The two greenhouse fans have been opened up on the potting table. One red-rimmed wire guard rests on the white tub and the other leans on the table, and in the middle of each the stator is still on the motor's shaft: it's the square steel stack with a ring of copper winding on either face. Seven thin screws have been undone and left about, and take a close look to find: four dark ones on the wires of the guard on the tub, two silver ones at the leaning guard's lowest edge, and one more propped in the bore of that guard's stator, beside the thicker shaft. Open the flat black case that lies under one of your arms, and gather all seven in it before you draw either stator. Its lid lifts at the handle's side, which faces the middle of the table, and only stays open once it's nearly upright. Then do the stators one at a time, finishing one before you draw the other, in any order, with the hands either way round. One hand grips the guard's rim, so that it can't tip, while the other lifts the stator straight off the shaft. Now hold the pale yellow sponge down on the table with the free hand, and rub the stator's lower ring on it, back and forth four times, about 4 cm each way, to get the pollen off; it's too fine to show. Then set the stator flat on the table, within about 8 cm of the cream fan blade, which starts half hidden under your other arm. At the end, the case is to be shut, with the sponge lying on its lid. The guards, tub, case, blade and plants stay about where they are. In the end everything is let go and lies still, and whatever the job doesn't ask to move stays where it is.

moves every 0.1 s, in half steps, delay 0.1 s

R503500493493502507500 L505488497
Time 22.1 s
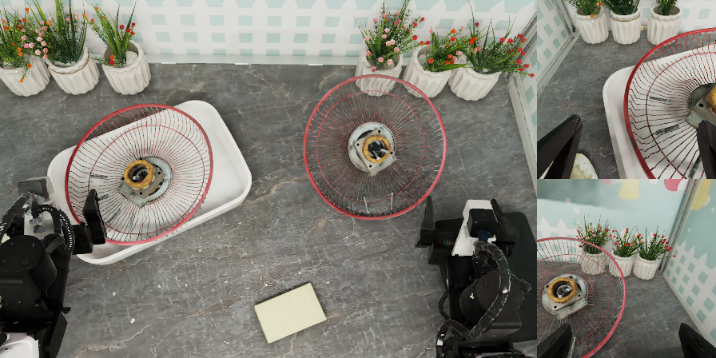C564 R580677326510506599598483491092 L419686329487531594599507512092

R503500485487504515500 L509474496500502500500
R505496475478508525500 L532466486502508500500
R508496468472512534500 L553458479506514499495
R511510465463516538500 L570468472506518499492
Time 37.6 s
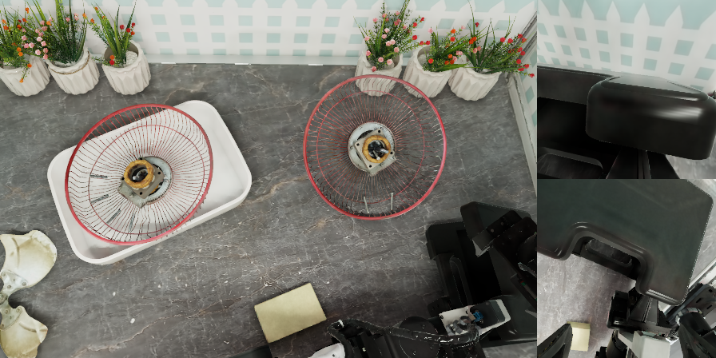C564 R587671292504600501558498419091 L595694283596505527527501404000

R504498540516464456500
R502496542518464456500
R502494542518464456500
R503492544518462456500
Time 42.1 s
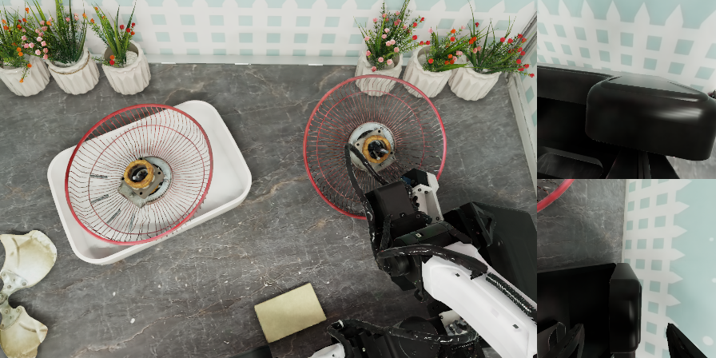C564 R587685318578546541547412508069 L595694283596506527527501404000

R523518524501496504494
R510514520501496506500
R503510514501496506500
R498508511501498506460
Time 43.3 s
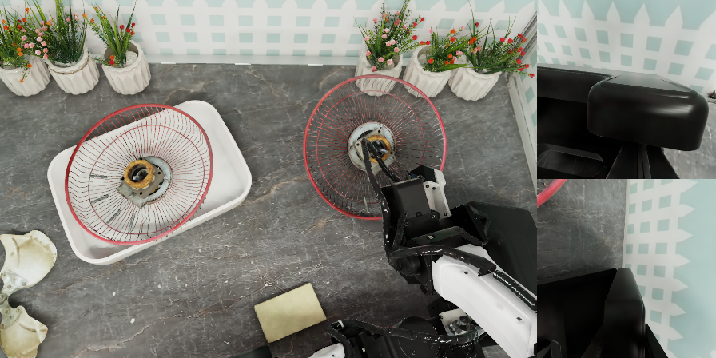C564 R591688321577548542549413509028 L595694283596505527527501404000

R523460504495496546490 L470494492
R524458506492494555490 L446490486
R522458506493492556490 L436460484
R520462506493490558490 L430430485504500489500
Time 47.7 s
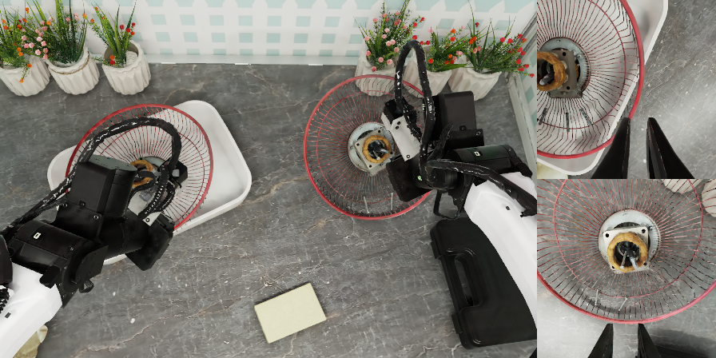C564 R559685344490588545589488543021 L462679316531585543576505435013

R483536546509504502500 L433516513471498506500
R489518535509502502500 L435516511471498506500
R491502524509502502500 L435516511468498504500
R493494518508502500500 L435518511468498504500
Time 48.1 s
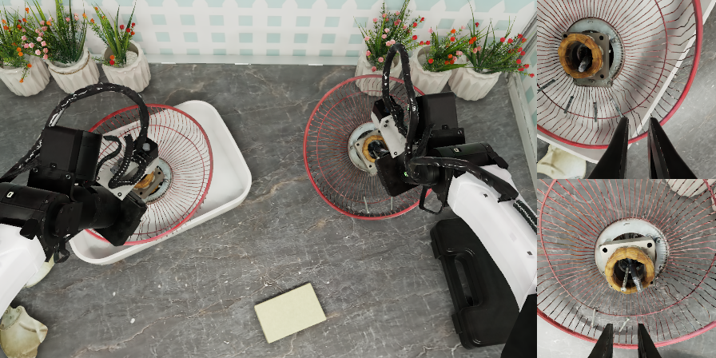C564 R557691348490588546589488543021 L450680322526590536579502439014

R494494513506502501500 L440522508470498502500
R494496511506504501500 L460522494474500501500
R494496511 L473530485476502501500
R495498507 L482532483479504498500
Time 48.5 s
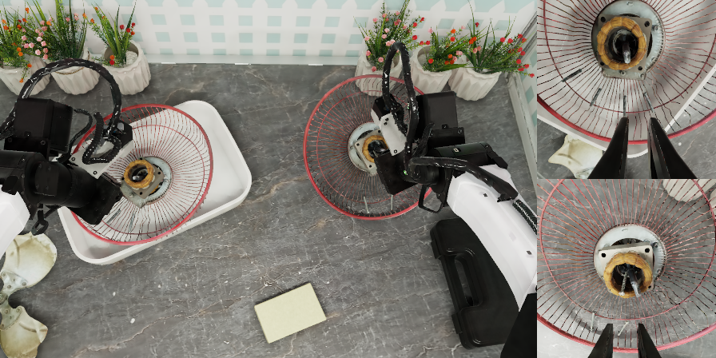C564 R556691350489587548590487543021 L440682328522593530582499442014

R495500503 L484534489481502498500
L484532491483500497500
R500504498 L490522490485502499500
R502504498 L498518488489502498500
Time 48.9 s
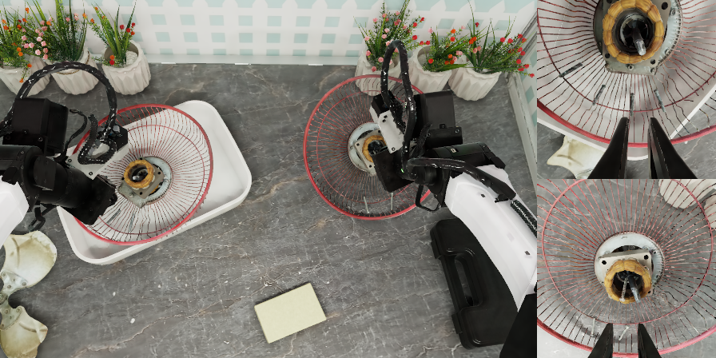C564 R556690351490586550590487541021 L437686328522594525582496443014

R502504498 L502518487491502498500
R502504498 L502522487491502498500
L501528485489502498500
L500534482487502496500
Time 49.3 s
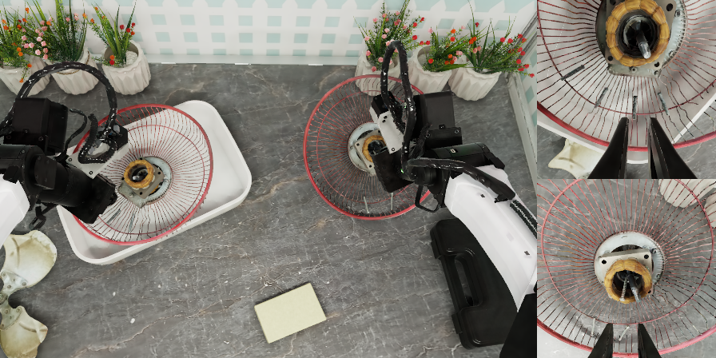C564 R556691350490586550590487541021 L437687329521594526582497442014

L500532482487502496500
L500528482487502496500
L502522481487502496500
L502520479487502496500
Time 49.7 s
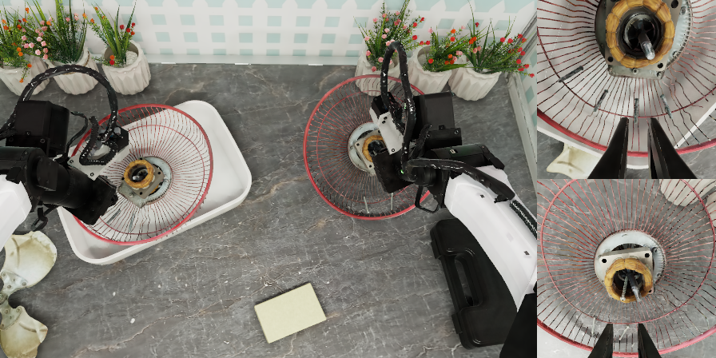C564 R556691350490586550590487541021 L437689329522594525582497442014

L502520479487500496500
L502520479487500496500
L502518479487500498500
L500512482489500498500
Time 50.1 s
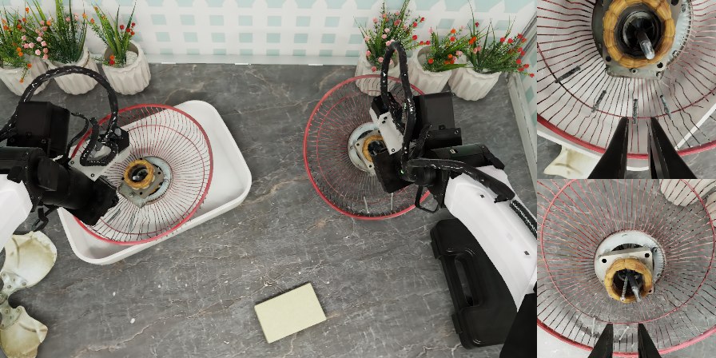C564 R556691350490586550590487541021 L437690329522595524582495442014

L502506487494500499500
L500502492
L499502496
hold
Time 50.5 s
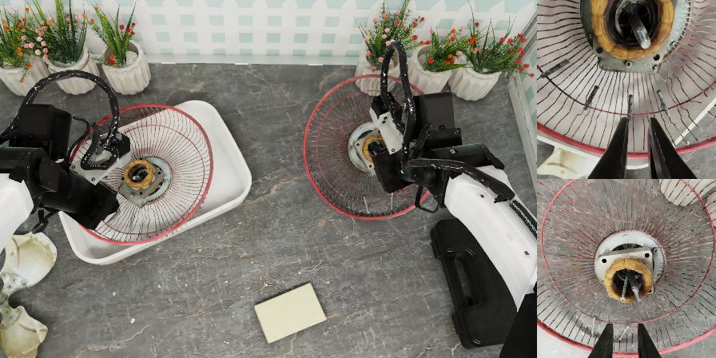C564 R556691350490586550590487541021 L437691327523595520581493442014

hold
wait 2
R495510507500506500500 L494512499505498497500
R491520514500514500500 L489526496511496494500
R488530521500516500500 L489538496513496493500
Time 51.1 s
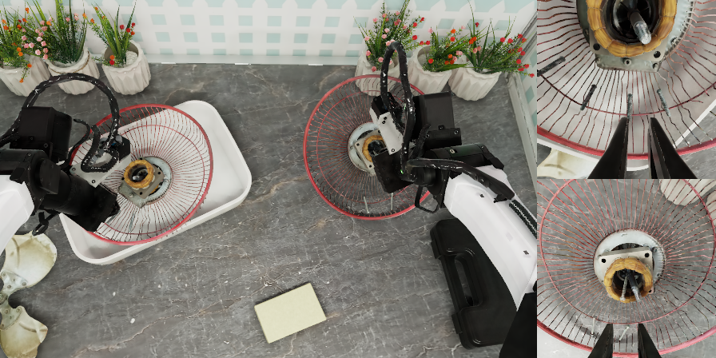C564 R556692351490586549591487540021 L437694325523595519582491443014

R485530525502514502500 L492528510519498494500
R489520529506510501500 L499508527524500495500
R492508530509506502500 L501516524518500498500
R492496524509504502500 L500516522513500502500
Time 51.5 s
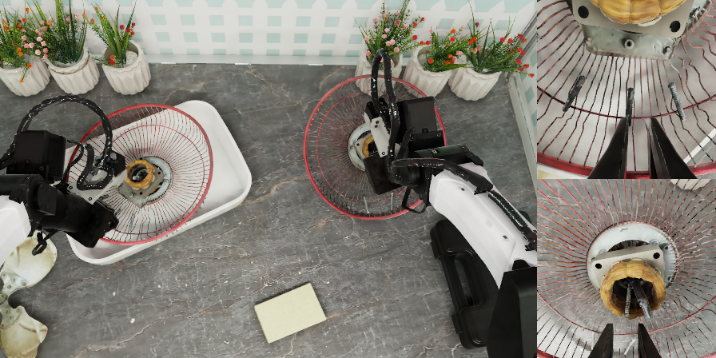C564 R555699352494588548593487536021 L435700323527594522582490444014

R493490518507502503500 L499514516509500502500
R493488514506502501500 L498512513
R494488513506502501500 L497510507
R494488511 L499510504
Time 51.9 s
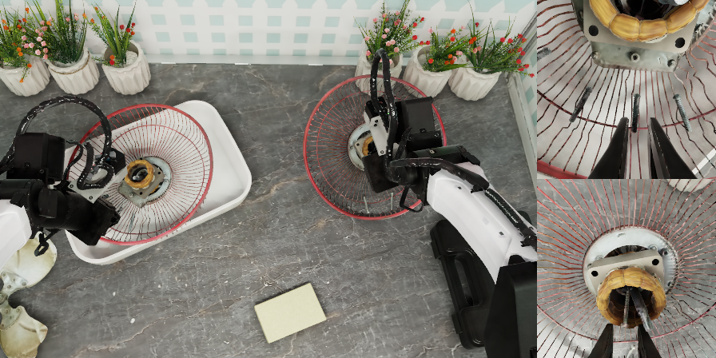C564 R555700353494587549593487535021 L436700325527592527582492444014

R492488512 L498510502
R494488511 L498510500
R494488509 L498510498
R494488509 L497508495
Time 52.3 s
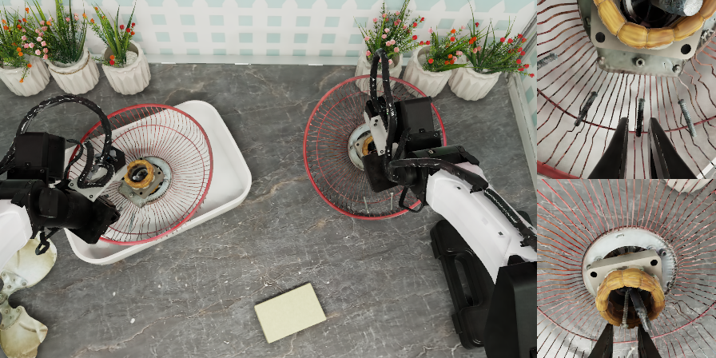C564 R555700354495587549593487534021 L435701326527592528582493444014

R494490509 L498508492
R499494504500500502480 L498506492494500501486
R502502498498500500480 L500506492494500501486
R503504495496500501494 L500506492
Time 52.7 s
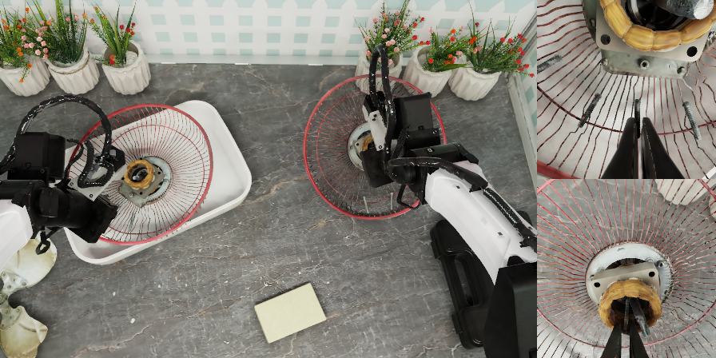C564 R554698356494585552593486533006 L435701327526592529583494444004

R503508493 L500504492
R503506493 L500504492
R505506493 L498504492
R506494487 L500492492
R504482481 L498478492
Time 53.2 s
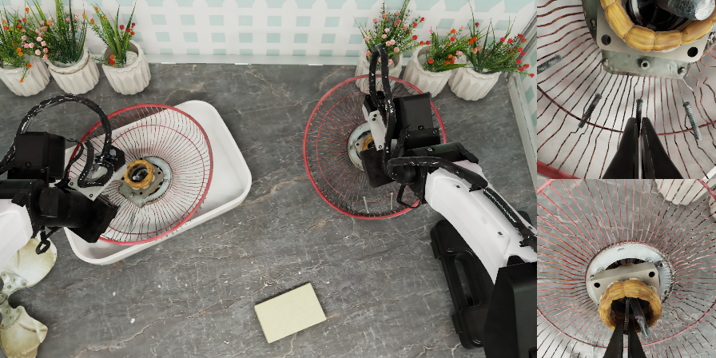C564 R554698356494585552593486533005 L435701327526592529583494444003

R504462469 L500454492
R508444458 L499432496
R509434453 L501422506506500499498
R506432458 L502416520514500499498
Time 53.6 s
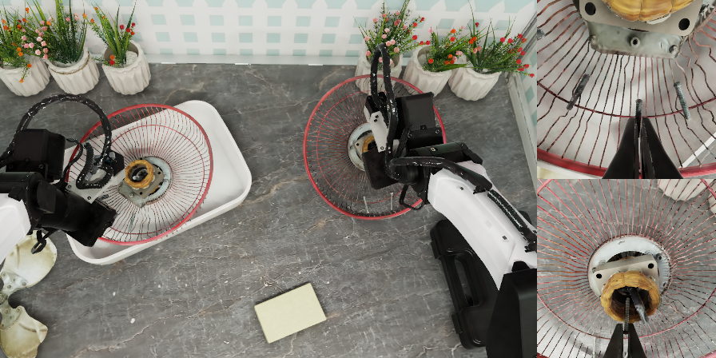C564 R554695353494586550593487534005 L434699323525595520583489445003

R504452471 L503428524518500498498
R502468481 L503438526520500498498
R502478487 L504444530522500498498
R500478490 L503444534524500499498
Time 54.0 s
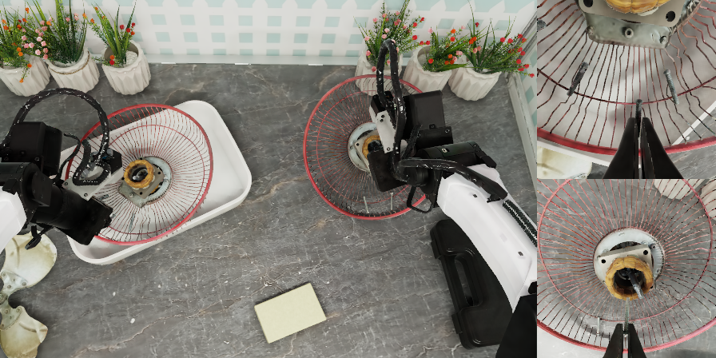C564 R555690350494587549593487534005 L434696321525596516583487446003

R501476494 L503444538526500499498
R501476494 L503448534526500499498
R499478496 L503460528520500498498
R499484496 L503480518512502498498
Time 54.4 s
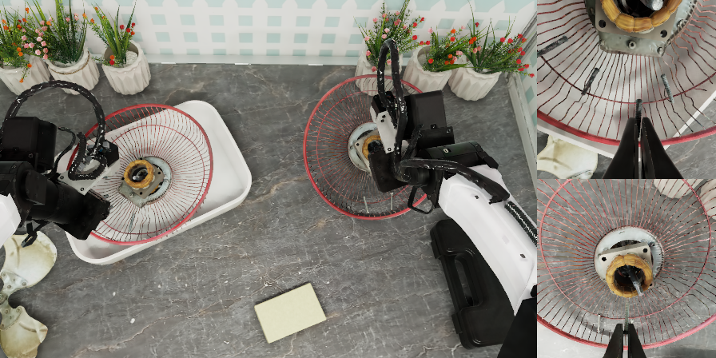C564 R555689349494587549593487533005 L434691324525594523583492445003

R499496496 L504496509
R499506496 L502504502
R499508496 L504506499
R499508496 L502506498
